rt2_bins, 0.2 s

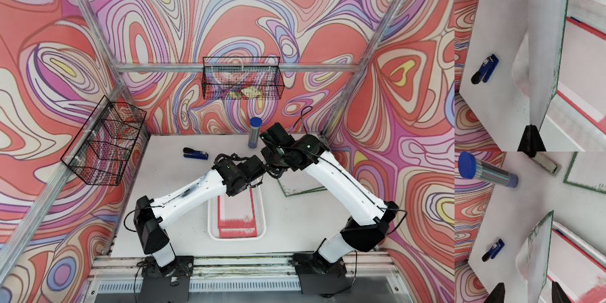R 310 -101 312, 58 6 -81, -70 -48 -54, 44. L 270 48 234, 58 8 -81, -69 -46 -55, 1. Camera -123 64 882, 64 0 -77, -1 -100 0

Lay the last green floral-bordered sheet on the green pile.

0 128 128 127 127 129 128 133 128 128 128 128 128 128 255
